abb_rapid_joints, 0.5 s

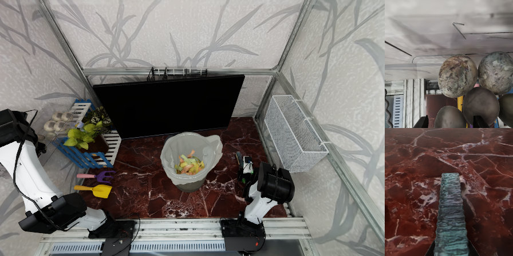R joints -23 100 7 63 -22 -12, 312 -367 25, 89 3 -46, 4 -100 1, 23. L joints 39 84 113 -93 -28 -41, 162 543 368, 1 62 -78, 100 -5 -2, 43. Camera -122 -65 894, 65 -1 -76, -1 -100 0
T_ROB_R: MoveAbsJ [-22.8,100.3,7.0,63.1,-22.3,-12.3], vmax, fine, tool0;
T_ROB_R: g_MoveTo 23.3;
T_ROB_L: MoveAbsJ [39.5,84.0,113.3,-92.6,-27.9,-40.7], vmax, fine, tool0;
T_ROB_L: g_MoveTo 43.2;

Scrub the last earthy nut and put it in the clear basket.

T_ROB_R: MoveAbsJ [-23.0,92.1,7.1,48.5,-22.5,-12.5], vmax, fine, tool0;
T_ROB_R: g_MoveTo 50.3;
T_ROB_L: MoveAbsJ [33.4,80.1,110.9,-88.3,-39.7,-42.8], vmax, fine, tool0;
